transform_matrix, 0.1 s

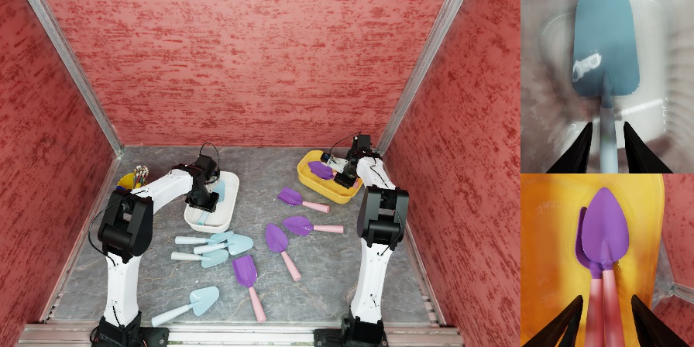R 560 -369 53, 48 4 -88, 78 -49 40, 59. L 422 140 25, 16 -8 -98, -33 -95 2, 39. Camera -118 -45 892, 63 0 -78, 1 -100 1
right matrix: 0.408 0.777 0.479 0.560 0.873 -0.485 0.043 -0.369 0.266 0.401 -0.877 0.053; gripper: 0.059
left matrix: 0.932 -0.326 0.161 0.422 -0.317 -0.945 -0.080 0.140 0.178 0.024 -0.984 0.025; gripper: 0.039

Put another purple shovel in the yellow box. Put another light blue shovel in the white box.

right matrix: 0.410 0.809 0.420 0.552 0.876 -0.478 0.067 -0.360 0.255 0.340 -0.905 0.064
left matrix: 0.934 -0.319 0.161 0.420 -0.315 -0.948 -0.053 0.144 0.170 -0.001 -0.986 0.047; gripper: 0.048
